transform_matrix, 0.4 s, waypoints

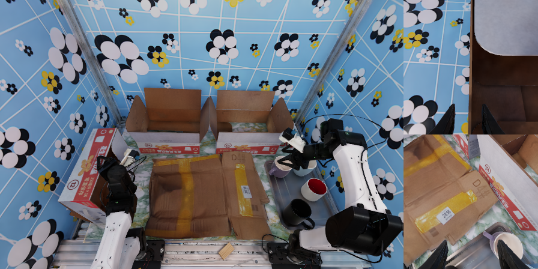R 295 -260 264, 33 58 -74, 86 -50 -1, 58. L 259 451 260, 66 75 -5, 0 -7 -100, 31. Camera -124 62 886, 64 1 -76, 2 -100 1
right matrix: 0.381 0.863 0.331 0.295 0.635 -0.505 0.585 -0.260 0.672 -0.013 -0.741 0.264; gripper: 0.058
left matrix: 0.751 -0.002 0.661 0.259 -0.659 -0.066 0.749 0.451 0.042 -0.998 -0.050 0.260; gripper: 0.031

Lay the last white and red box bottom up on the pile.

right gripper: 0.059
left matrix: 0.744 -0.002 0.668 0.261 -0.667 -0.066 0.743 0.461 0.043 -0.998 -0.050 0.261; gripper: 0.000
